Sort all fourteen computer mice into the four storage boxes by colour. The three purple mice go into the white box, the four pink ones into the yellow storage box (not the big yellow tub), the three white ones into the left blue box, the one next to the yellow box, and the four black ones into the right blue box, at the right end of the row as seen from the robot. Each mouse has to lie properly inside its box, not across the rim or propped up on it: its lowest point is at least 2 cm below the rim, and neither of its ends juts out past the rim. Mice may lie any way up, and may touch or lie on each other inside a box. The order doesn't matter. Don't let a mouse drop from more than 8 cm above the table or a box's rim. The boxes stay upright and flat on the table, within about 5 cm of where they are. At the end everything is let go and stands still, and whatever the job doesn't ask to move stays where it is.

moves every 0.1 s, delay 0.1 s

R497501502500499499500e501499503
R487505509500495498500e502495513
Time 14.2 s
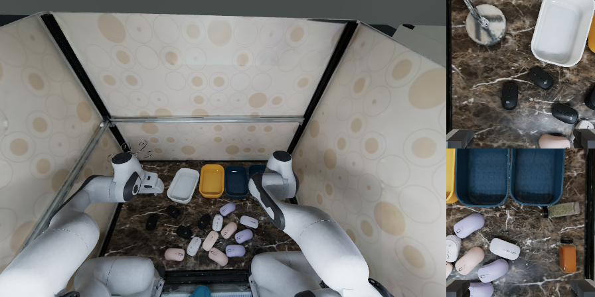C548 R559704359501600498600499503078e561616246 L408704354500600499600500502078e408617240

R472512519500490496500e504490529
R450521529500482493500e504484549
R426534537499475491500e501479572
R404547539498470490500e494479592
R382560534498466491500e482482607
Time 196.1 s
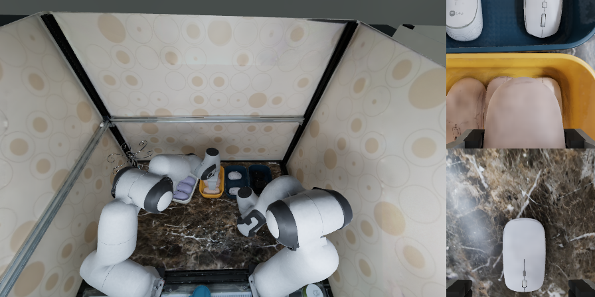C548 R542761347520598493532500595075e555613297 L488755406499600499498499400057e433637327

hold
R502510505 L503510504
R504521510500499500500 L505519508
R504521509 L505519508
R507529508 L504526506
R509531506 L503530506
R509530505 L502530505
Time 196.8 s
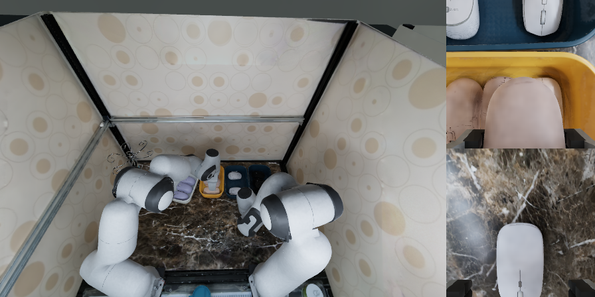C548 R542766348519598494532500595075e551616303 L488759405500600498498498400057e434638328

R509527501 L502525506
R508523500 L502518507
R507518498 L502512508
R505515498 L502509509
R504513498 L502508509
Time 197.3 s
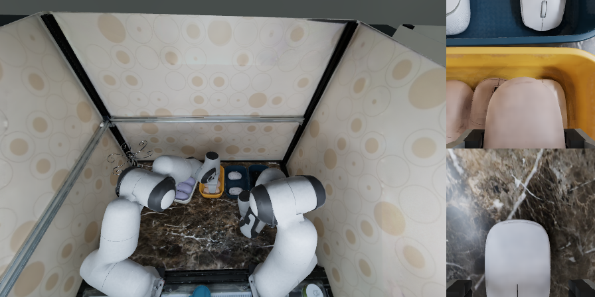C548 R545774347519598493532500595075e546620312 L489763405500600498498498400057e434640330

R504512499 L502508508
R504512499 L502507507
R504510499 L503505505
R503508500 L503503504
R503506501 L502500502
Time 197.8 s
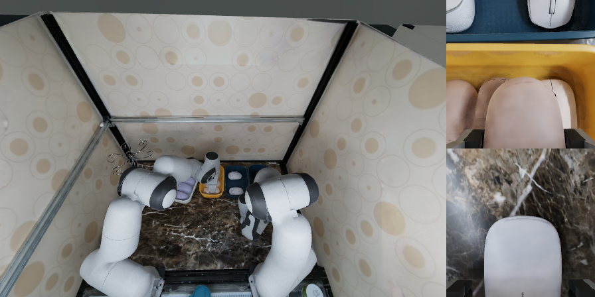C548 R545776346519598493532500595075e544622315 L489765407500600499498499400057e435642331

R502504502
R502503502 L499498499
R502503502 L498498499
R502503502 L497498499
R501503501 L498498498
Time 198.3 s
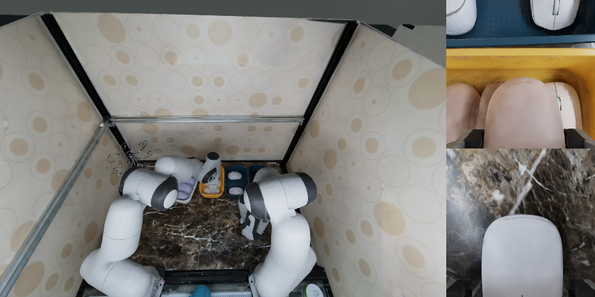C548 R546777347520598494532500595075e543623316 L489765407500600500498500400057e436643331

R500502501 L498498498
L499498498
L499498498
L499498498
L499498498
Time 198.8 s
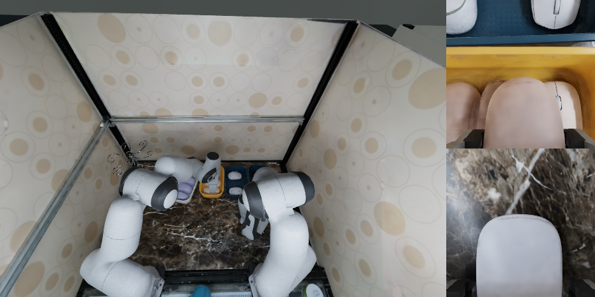C548 R546778347520598493531500595075e543624317 L489765407500600500498500400057e435643331

L499498498
R500499499500500500460 L499498498500500500514
R500499499500500500460 L499498498500500500509
R500499499500500500460 L496483495500500500509
R500499499500500500460 L494469492
R500499499500500500460 L492459489
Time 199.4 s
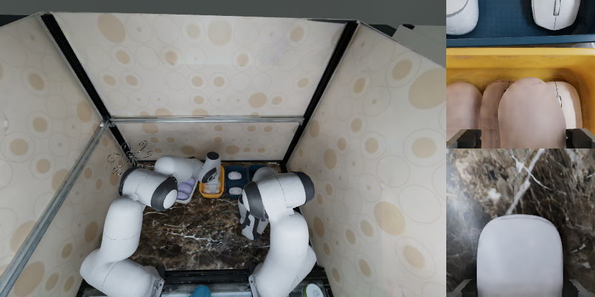C548 R546778347520598494531500595055e543623316 L489763408500600500498500400066e434640329

R501478497500500500460 L484448488
R501458495 L478442487
R498443507500499501490 L470440484498500498512
R494432519500497502490 L464440481498501498512
R492439522500496504490 L465447479497501497509
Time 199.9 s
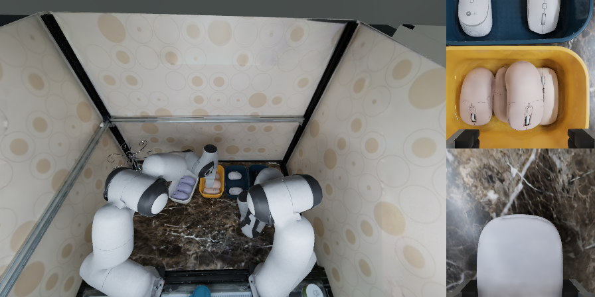C548 R545769350522597494531499595055e547619310 L482742406497600502499502400078e429630320

R493451520500496505490 L468453478497502496500
R495467516499497504490 L474461479497502496500
R496476517498497503490 L476464481497502496500
R496479520498496503490 L477464482497502496500
R495479522498496503490 L479465483497502496500
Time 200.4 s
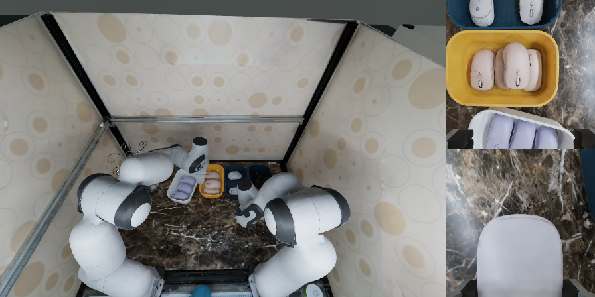C548 R542757359520598497526497596055e555613298 L470725401496600502500502400078e422620307

R495481523498496503490 L478463483497502496500
R494483522497496503490 L477462483497503496500
R494485520497496503490 L478463484498503495500
R494489521497496503490 L478463484498503495500
R493493522497496503490 L477462484498502495500
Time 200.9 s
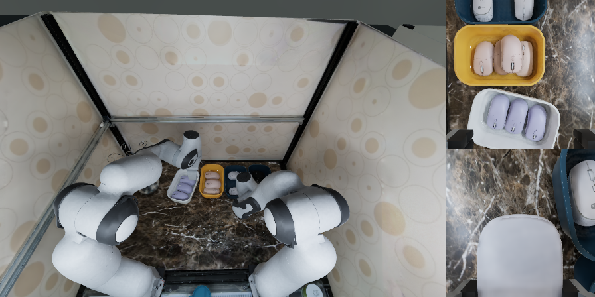C548 R540752368518598499522497597055e554614298 L461711398496600502500502400078e418614296

R494497522497496503490 L478464485498502496500
R493501524496496502490 L477464485498502495500
R493503525496496502490 L477463485498503495500
R493504525496496502490 L478465486498503495500
R493504526496496502490 L478464486498503495500
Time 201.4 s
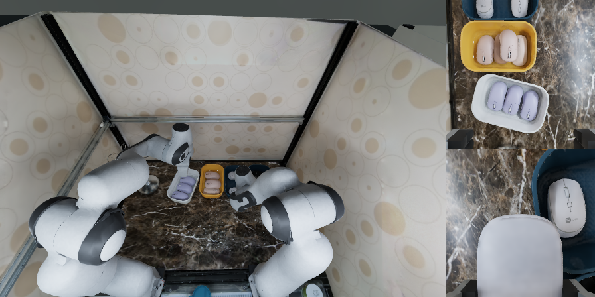C548 R538750377517599501518496598055e552615301 L452696394495600501500501400078e414612285

R493503527496495502490 L478463486498503495500
R494503526496496503490 L480465487498503495500
R494502526496496503490 L480463487498503494500
R494502527496496503490 L480462488498503494500
R495502525496496503490 L481462490498503494500
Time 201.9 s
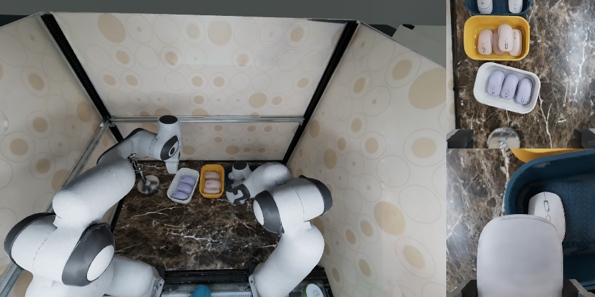C548 R535751386516599501513496599055e548617307 L442683389495600501501501400078e411610275

R494502526496496503490 L481461491499503494500
R494502527496496504490 L482460492499504494500
R494502526496496504490 L483461492499504494500
R493502527496496504490 L483460492498504494500
R493502527496496504490 L482459493498504495500
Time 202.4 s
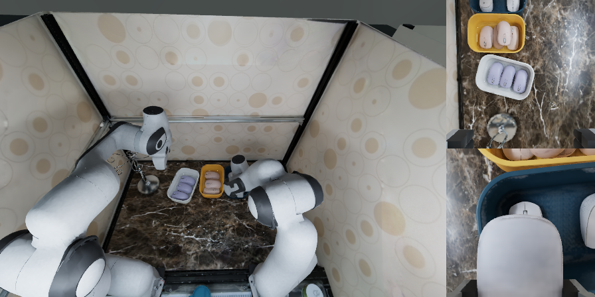C548 R533751395516599502509497600055e545620312 L433669385495600501501501400078e408610268

R493501526496496504490 L483461494498504495500
R493503527496496504490 L482460494499504495500
R493504527497495504490 L481460494499504495500
R493505526497496504490 L482461494499505495500
R493508526496496505490 L481460494499505496500
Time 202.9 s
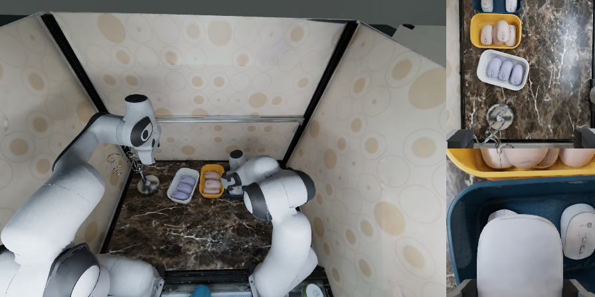C548 R530752405515599503504497600055e543624318 L424654381497600500502500400078e407611263

R494510525496496505490 L481460495499505496500
R494511524496496505490 L482463496500505496500
R496509518496497505490 L487472498500505497500
R497506511496498504490 L490477499500505497500
R498502506496499504490 L492480500499505498500
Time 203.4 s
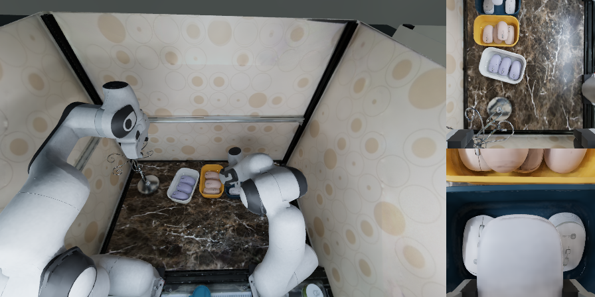C548 R529755412514599503501497600055e541628323 L416642378498600501502501400078e406611261

R498499502497499504490 L493482500499505498500
R499497501497499504490 L493483501499506498500
R499497500497499505490 L494485502500506498500
R500497501497499504490 L494487502500506498500
R500497501498499503490 L495489503500505499500
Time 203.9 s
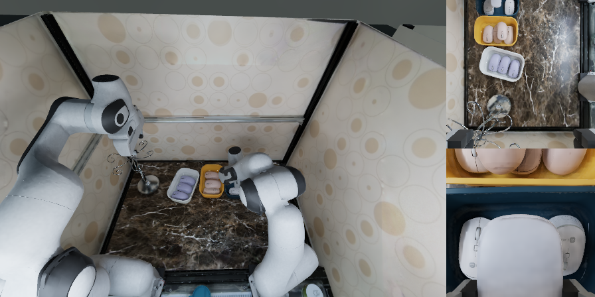C548 R528756412512599501500499600055e541629325 L413637377499600501502501400078e406611261

R500498500 L496490502499505499500
L496490502499505499500
R499499498 L496490503499506499500
R499499498 L497493504500506499500
L499495505500506499500
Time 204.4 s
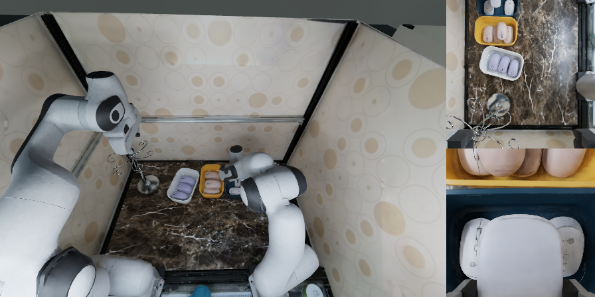C548 R528755413510599500500500600055e542629325 L412634376499600500502500400078e405611261

L500497505500505499500
L501498505499505499500
L501498505499505499500
L501498505499505499500
L501498505500504499500
L501499505499503499500
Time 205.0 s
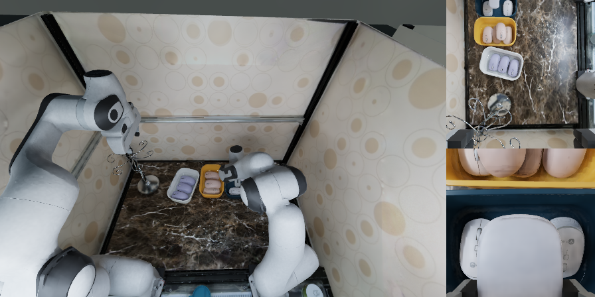C548 R528755413510599500500500600055e542629325 L411633376499600501499501400078e405611262

L502500505
L502501505
L503501504
L503501502
L502500500
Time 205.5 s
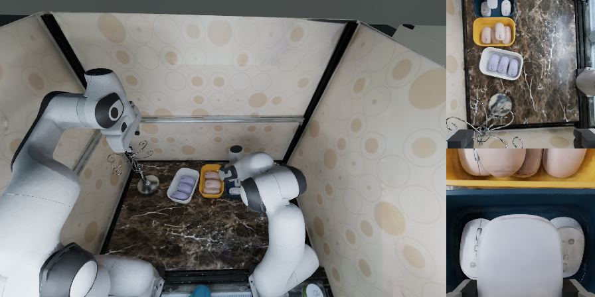C548 R528755413510599500500500600055e542629325 L411633378499600499498499400078e406611263

L502499498
L502499498
L502499498
L501500498
L501500498
